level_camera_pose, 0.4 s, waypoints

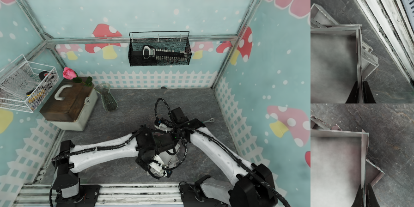R 65 667 294, -33 92 22, 54 -1 84, 4. L -31 659 167, 0 100 -2, -61 -1 -79, 5. Camera 796, 0 78 62, 100 0 0
R516667324467592522554499584004 L492665292500600498439499421005

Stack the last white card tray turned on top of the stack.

R517667323468592521555500584000 L492668293497600500441498419000
